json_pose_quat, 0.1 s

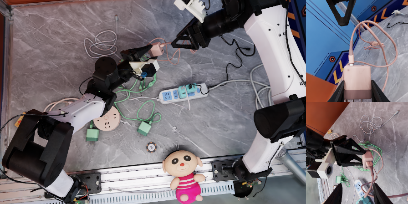R 418 -99 232, 3 77 -63, 71 -46 -53, 47. L 424 -17 147, 56 -82 -14, -66 -33 -68, 39. Camera 139 5 768, 18 -2 -98, -9 -100 0
{"right": {"position": [0.418, -0.099, 0.232], "rotation": [0.390, -0.836, -0.344, -0.176], "gripper": 0.047}, "left": {"position": [0.424, -0.017, 0.147], "rotation": [0.072, 0.491, -0.572, 0.653], "gripper": 0.039}}

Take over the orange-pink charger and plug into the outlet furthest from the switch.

{"right": {"position": [0.424, -0.091, 0.218], "rotation": [0.380, -0.829, -0.371, -0.179], "gripper": 0.046}, "left": {"position": [0.420, -0.017, 0.153], "rotation": [0.071, 0.479, -0.571, 0.664], "gripper": 0.000}}
